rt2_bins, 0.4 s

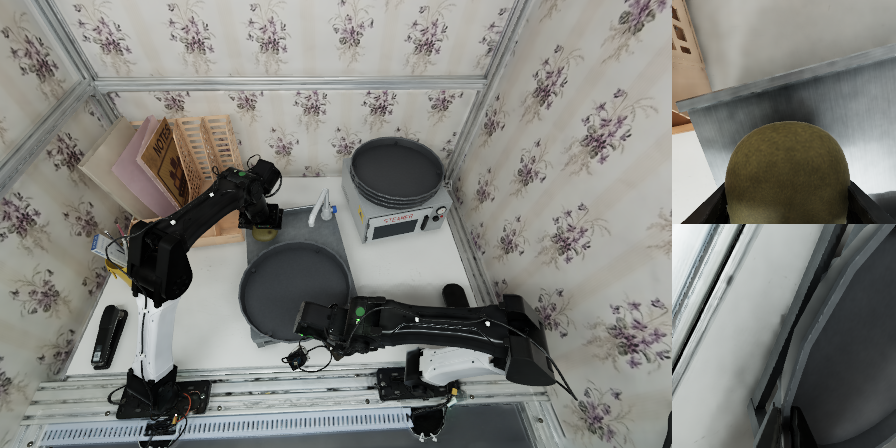R 106 -84 111, 35 21 -91, 77 49 41, 5. L 423 85 117, 25 -3 -97, -8 -100 1, 68. Camera -151 -71 844, 62 -6 -78, -7 -100 2

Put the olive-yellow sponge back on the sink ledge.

0 128 128 128 128 128 128 255 128 128 120 128 128 128 175
